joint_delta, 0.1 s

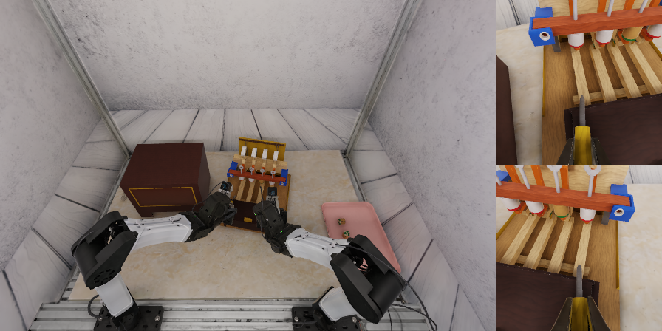R joints 39 82 37 5 31 24, 340 -149 109, 82 -2 -57, -2 -100 1, 14. L joints -46 101 56 6 -20 -17, 363 10 103, 75 -29 -60, -35 -94 1, 14. Camera -129 -73 881, 67 1 -74, 0 -100 -1

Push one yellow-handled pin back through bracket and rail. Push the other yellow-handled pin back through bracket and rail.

R485496510500558526486 L513492513510450481486
